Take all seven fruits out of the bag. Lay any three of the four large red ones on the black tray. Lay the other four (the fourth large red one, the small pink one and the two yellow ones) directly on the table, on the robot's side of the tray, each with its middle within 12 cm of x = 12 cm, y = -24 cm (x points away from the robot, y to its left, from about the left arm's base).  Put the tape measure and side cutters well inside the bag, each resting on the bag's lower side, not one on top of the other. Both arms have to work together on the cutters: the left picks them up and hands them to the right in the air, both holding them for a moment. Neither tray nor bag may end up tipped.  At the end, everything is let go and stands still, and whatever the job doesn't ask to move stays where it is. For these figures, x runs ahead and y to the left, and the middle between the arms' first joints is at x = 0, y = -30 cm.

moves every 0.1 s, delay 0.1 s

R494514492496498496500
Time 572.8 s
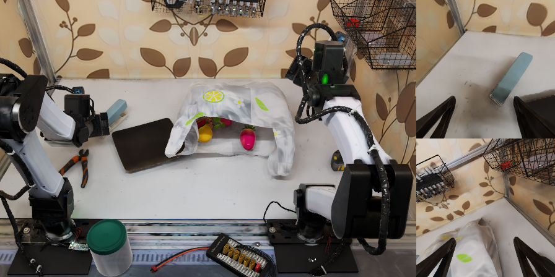C540 R564617459514529595591534476092 L401672473479549585597502523093

R487527484493496492500
R474542474490492487500
R465546466489489483500
R460545463491488483500
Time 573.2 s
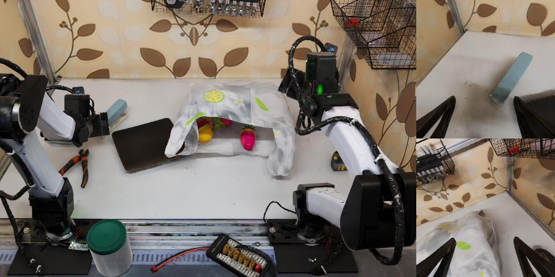C540 R555628453505536593596525485092 L401672473479549585597502523093

R460545463491489483500
R458548466493490484500
R458548469494491486500
R457547476498493492460
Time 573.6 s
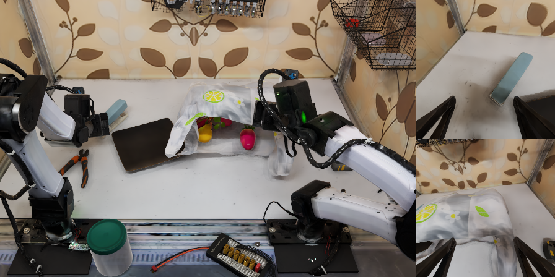C540 R534643441487544589599510510092 L401672473479549585597502523093

R455545483501496497460
R456549490502498501460
R454548495504499505477
R462541500504502507486
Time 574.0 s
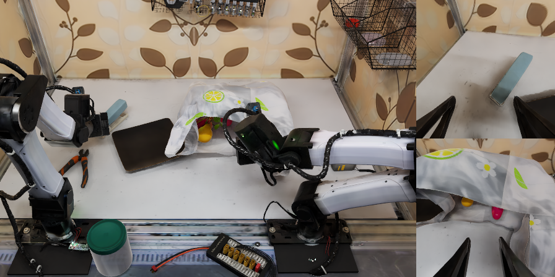C540 R518664433481552583597500523033 L401672473479549585597502523093

R466534502505502508500
R476520504505502507500
R484511503504502504500
R491499504505502504500
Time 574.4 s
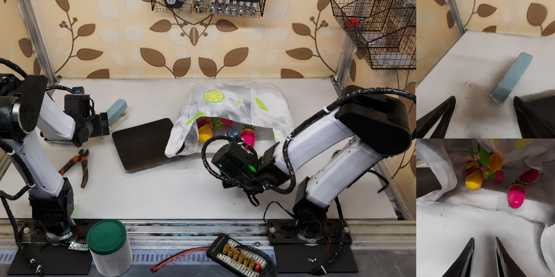C540 R511679432480554582597497525030 L401672473479549585597502523093

R496495504504502503500
R499492504505503503500
R501494503504503501500
R503495503504503500500
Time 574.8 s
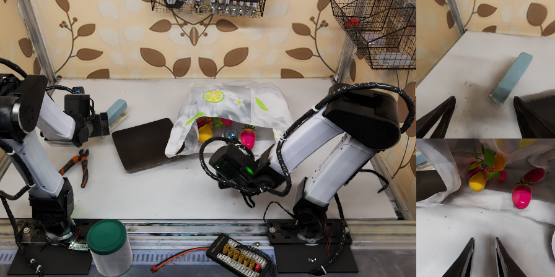C540 R509678433478553582597500525030 L401672473479549585597502523093

R503496502503503499500
R503497502503502499500
R502498501
hold
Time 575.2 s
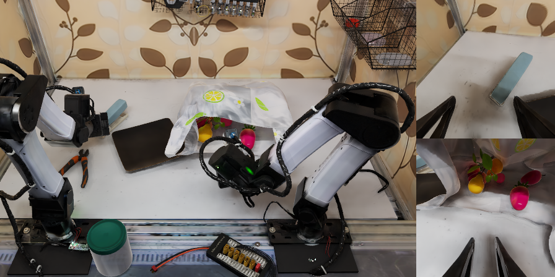C540 R509677433480551584597499523030 L401672473479549585597502523093

hold
hold
hold
hold
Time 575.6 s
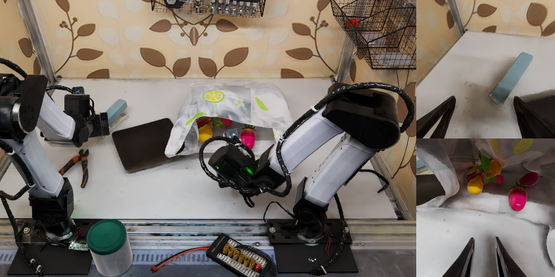C540 R510677433481550584597499523030 L401672473479549585597502523093

R488497511499497501485
R477493522498494501485
R477491532498496501492
R479488537498499502500
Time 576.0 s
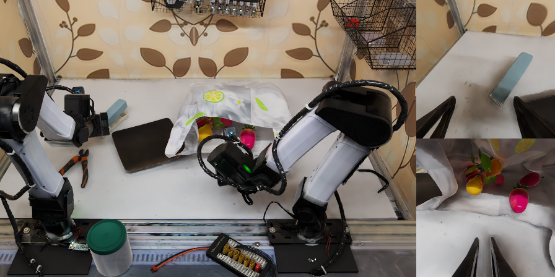C540 R508677438483551584598497522016 L401672473479549585597502523093

R494489535497506502500
R507492533496513500500
R522494526494520500540
R534499519491525499540
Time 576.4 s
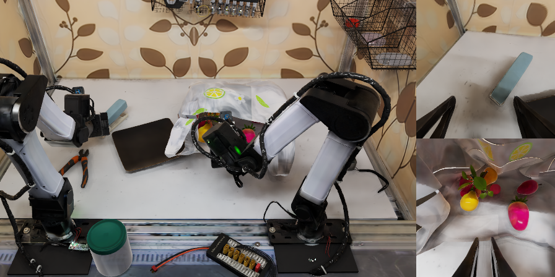C540 R508673450492552585600499510034 L401672473479549585597502523093

R543502513490528499530
R547504508490530499510
R538506504492523499505
R528506502494517500500
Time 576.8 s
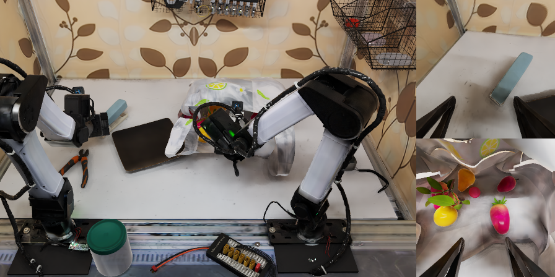C540 R519673454515559579598500481064 L401672473479549585597502523093

R518505500496510499500
R511502501497506500500
R506499501499504500500
R505498502
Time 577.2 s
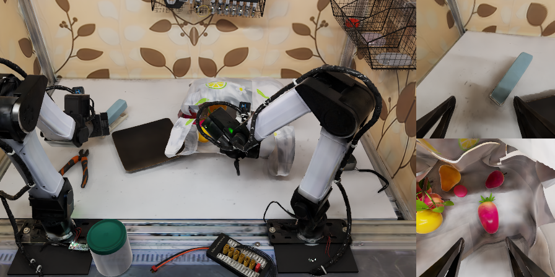C540 R522675454519561577597499477064 L401672473479549585597502523093

R504497502
R504497502
R503498502
R503499501
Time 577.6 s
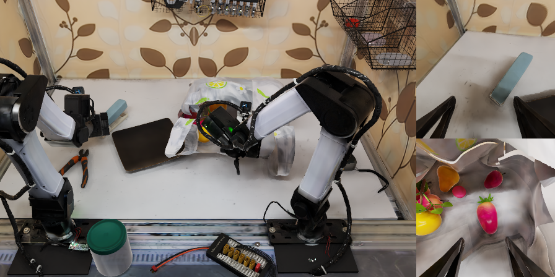C540 R523674454520561577597499475064 L401672473479549585597502523093

R502499501
hold
hold
hold
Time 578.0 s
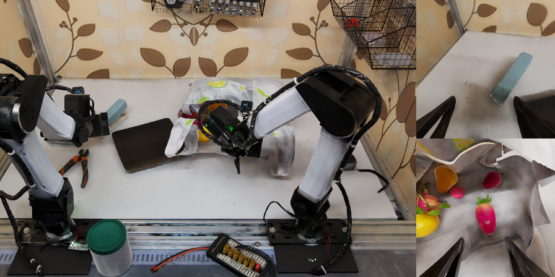C540 R523674454521561576597499474064 L401672473479549585597502523093

hold
R498507508495501502507
R498515516490504505507
R498519526490503506500
R497522528491500506500
R499522526494497504500
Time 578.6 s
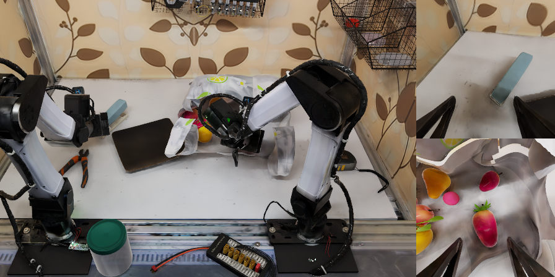C540 R526678462526566571594499466070 L401672473479549585597502523093

R498519527497496504500
R500516521498497503500
R502514516498498502500
R498509509499498502500
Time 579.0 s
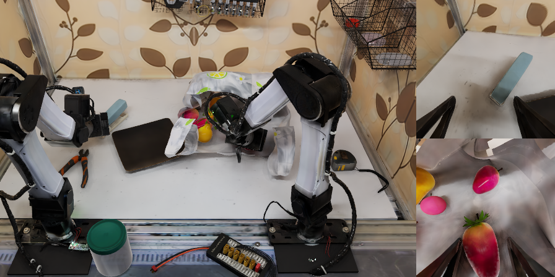C540 R530683468529568568593497463070 L401672473479549585597502523093

R494506505499497502500
R491503503499496503495
R491502502499496503495
R492503502499496503491
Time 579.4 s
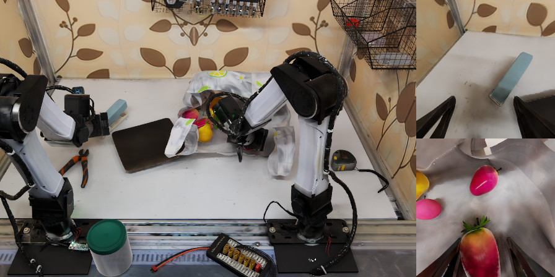C540 R530684469529568568593497463066 L401672473479549585597502523093

R492504501499496503491
R493503500499497502491
R496503500499498501491
R498503499499499501491
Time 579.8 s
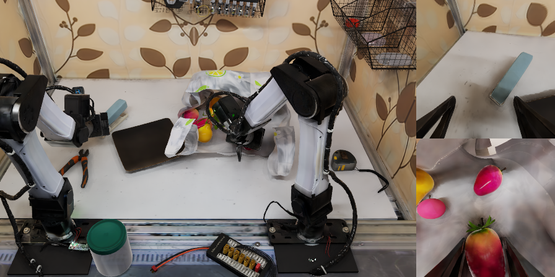C540 R529684470526569568594499465052 L401672473479549585597502523093

R499502499499499500491
R499501499500499500491
R500501499500500500491
R500501499500500500491
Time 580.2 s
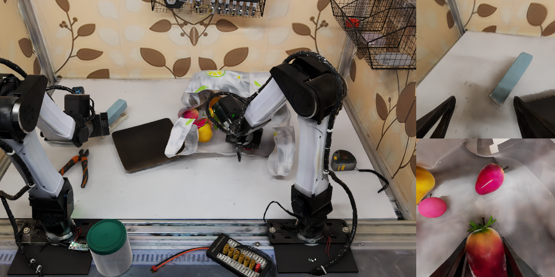C540 R528684470525569568594499466049 L401672473479549585597502523093

R501501499500500500495
R501501499500500500495
R501496497498499500495
R500491496497498499506
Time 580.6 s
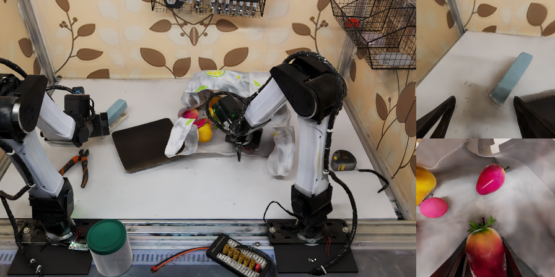C540 R528684470525569568594500466048 L401672473479549585597502523093

R501488497498499499500
R502485499500501499500
R501485501
R500486502
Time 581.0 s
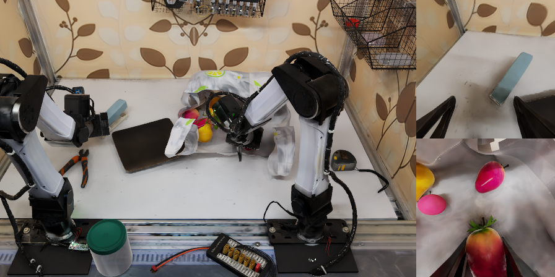C540 R528684469525571566594497467048 L401672473479549585597502523093

R500486503503501501500
R500486503503501501500
R500486504503502501500
R500486504503502501500
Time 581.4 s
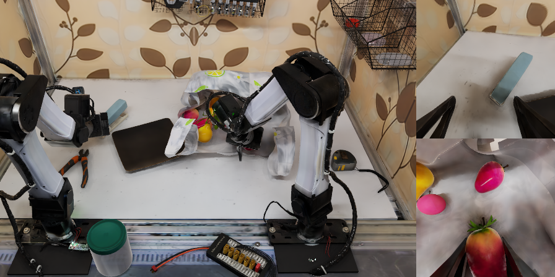C540 R529683469525571566594497467048 L401672473479549585597502523093

R500488504503501501500
R501492502
R502497500
R502500500
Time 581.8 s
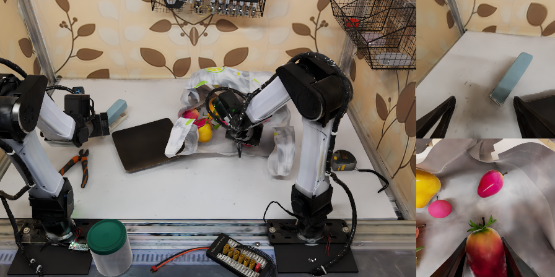C540 R528680470524569568594499467048 L401672473479549585597502523093

R502501500
R502500500
hold
hold
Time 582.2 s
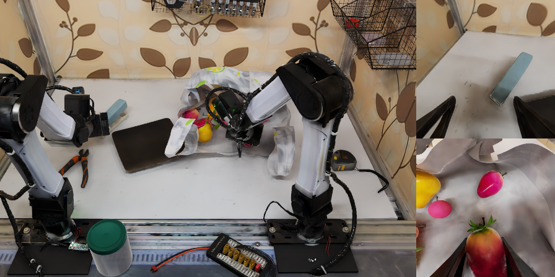C540 R528680470525569568594499467048 L401672473479549585597502523093

hold
hold
R485498495505491500500
R470495490510481500500
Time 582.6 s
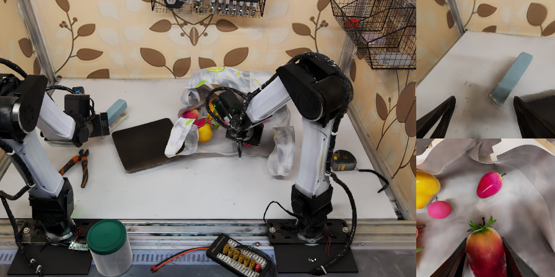C540 R528680470525569568594499467048 L401672473479549585597502523093

R457492483514472499500
R447487480516466499500
R445484480516465500500 L498505480484504498500
R446485477516465501500 L496510460469509497500
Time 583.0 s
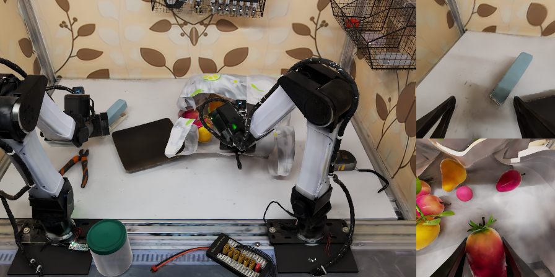C540 R515679461502559581600498498048 L401673470481555581598502521093

R459492464510468501500 L490492446461511494500
R471499452505471500500 L486478439458512493500
R490502442499477498500 L485476435455512492500
R503506436495482495500 L486480431454513491500
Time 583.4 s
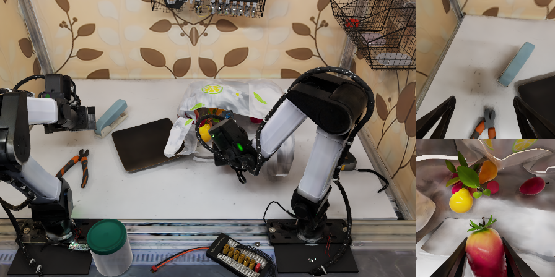C540 R508678448484554582598497522048 L393660462487573567599503517093

R501492433491483493500 L488487436458511491500
R499480432489483491500 L490489444463509492500
R484458442486482491500 L496496460473506494500
R471443453484482491500 L497499474483504496500
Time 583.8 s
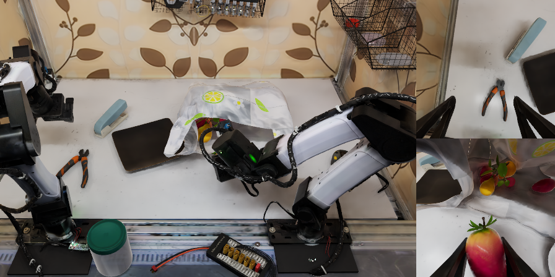C540 R501663427464558573590500544048 L386653449494591540599502511093

R454444470484485491500 L501502482490503497500
R442455476484485490500 L501501488494502498500
R433481493485490489500 L502499494496501498500
R425497506486494491500 L501498496497501498500
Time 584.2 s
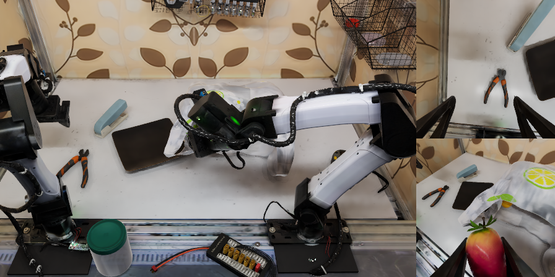C540 R483645424460565564585501553048 L386654446495594535600501510093

R423507516488497493500 L501497497
R421508522489499495500 L500497498
R428516534489500496500 L500498498
R435526543489501496500
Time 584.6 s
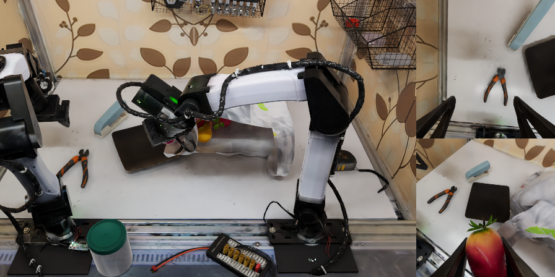C540 R457646433465573559585499552048 L386653446497594534600500509093

R452542553489503495500
R462552557489503494500
R470554552490502494500
R472550548490502495500
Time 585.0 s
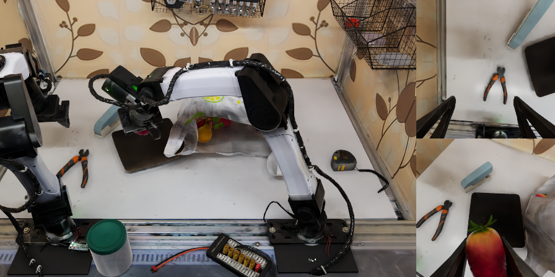C540 R443660456476579556591498542048 L386653446497594533600500509093

R475543536492500497500
R479538528493498498500
R484537519494497499500
R484536517496496500500
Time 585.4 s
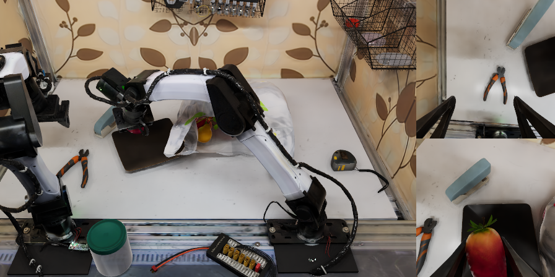C540 R438669467478581554592499539048 L386653446497594533600500509093

R486538515496496501500
R486540515497496501500
R489536511497496501500
R492531509496496500500
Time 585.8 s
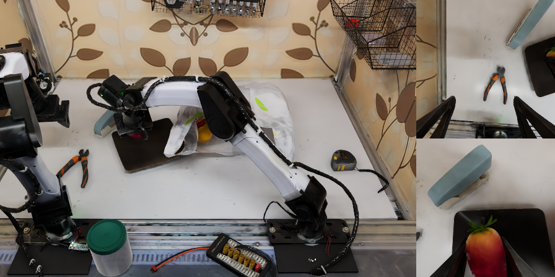C540 R437679472481583553592497538048 L386653446497594533600500509093

R493520504497496501515
R491512501497496502515
R492509499497495502510
R492509498497495502500
